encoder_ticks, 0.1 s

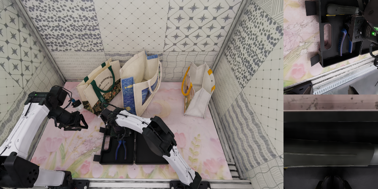R joints 55 132 108 -66 1 55, 257 56 26, 0 -1 -100, -1 -100 1, 23. L joints -1 81 82 -90 26 -1, 223 228 218, -1 -46 -89, 0 -89 46, 43. Camera -112 -74 885, 63 2 -77, 1 -100 -1
2677,3546,3278,1294,2064,2671,23,2036,2972,2981,1021,2348,2036,43

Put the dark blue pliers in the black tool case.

2677,3544,3267,1302,2059,2670,0,2036,2972,2981,1021,2348,2036,42
